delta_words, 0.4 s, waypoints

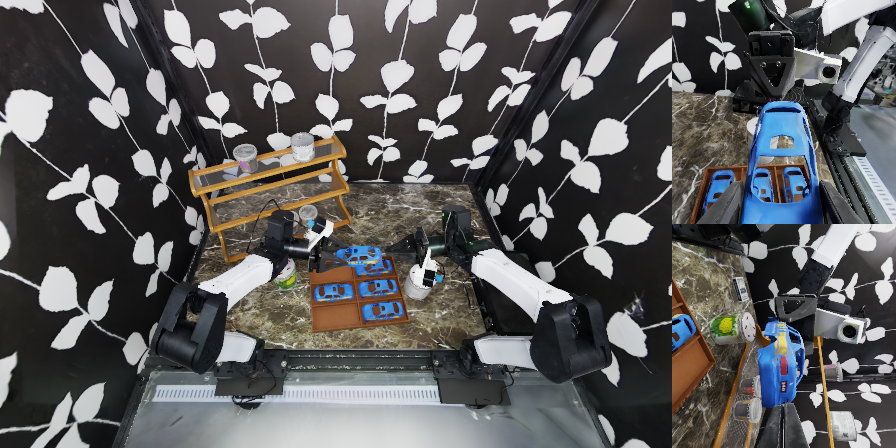R 151 623 388, -99 14 -6, -15 -97 18, 2. L 26 637 386, 99 10 -9, -8 -15 -98, 50. Camera 873, 1 79 61, 100 -1 0

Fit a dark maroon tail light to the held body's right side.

R left 5 down 3 away 2 tipaway 0 close 2 L right 0 tipaway 0 close 43
